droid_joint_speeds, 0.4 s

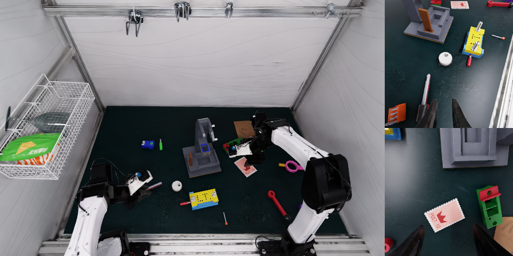R joints 12 103 80 -58 -14 -87, 348 -186 105, 10 28 -96, 98 16 14, 66. L joints 13 52 32 -51 47 66, 192 223 121, 37 -66 -66, -88 -48 0, 22. Camera -121 56 877, 64 -1 -77, -1 -100 1

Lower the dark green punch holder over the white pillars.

[0.05, 0.50, 0.75, -0.30, 0.14, -0.11, 0.18, -0.01, -0.01, 0.00, 0.00, -0.01, 0.00, 0.75]
